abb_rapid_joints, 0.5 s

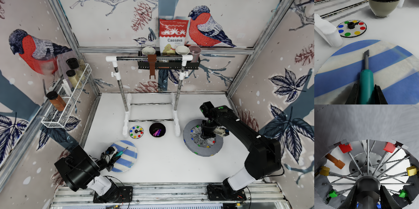R joints 18 95 78 -72 0 116, 288 -217 131, 2 1 -100, -99 15 -1, 32. L joints 48 93 20 -24 62 99, 206 316 21, 62 -62 -48, -71 -70 -1, 21. Camera -93 87 894, 63 -2 -77, -1 -100 1
T_ROB_R: MoveAbsJ [18.0,94.9,78.4,-72.4,0.5,115.8], vmax, fine, tool0;
T_ROB_R: g_MoveTo 32.1;
T_ROB_L: MoveAbsJ [48.3,92.9,20.0,-24.1,61.7,99.3], vmax, fine, tool0;
T_ROB_L: g_MoveTo 20.8;

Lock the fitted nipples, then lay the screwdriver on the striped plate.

T_ROB_R: g_MoveTo 0.0;
T_ROB_L: MoveAbsJ [48.2,92.8,19.6,-25.3,61.3,98.9], vmax, fine, tool0;
T_ROB_L: g_MoveTo 0.0;
